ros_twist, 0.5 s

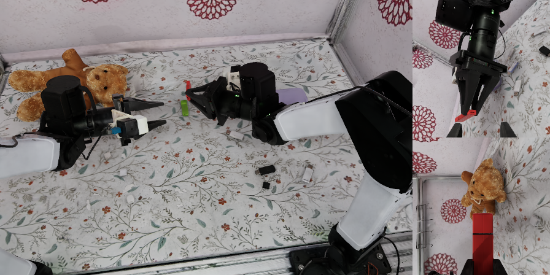R 388 -32 152, 57 78 -26, -11 -24 -96, 16. L 312 49 188, 19 -97 -14, -63 -1 -78, 37. Camera -117 -1 691, 57 -7 -82, -12 -99 0

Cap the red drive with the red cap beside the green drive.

right_twist: {linear: {x: 0.079, y: 0.051, z: -0.081}, angular: {x: -1.06, y: 0.00, z: -0.09}}
right_gripper: {position: 0.000}
left_twist: {linear: {x: -0.080, y: 0.060, z: -0.065}, angular: {x: 0.23, y: 1.73, z: 0.83}}
left_gripper: {position: 0.037}
